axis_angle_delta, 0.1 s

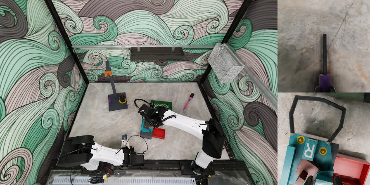R 249 -33 117, 35 1 -94, 3 -100 0, 27. L 113 137 14, 61 7 -79, 13 -99 1, 12. Camera -123 49 879, 64 1 -77, 0 -100 0

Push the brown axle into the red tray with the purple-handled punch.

right position: -0.3 -0.5 1.7; rotation: 0.20 -0.21 0.96 15.1; gripper: 2.6
left rotation: -0.26 0.72 -0.65 0.1; gripper: 0.4
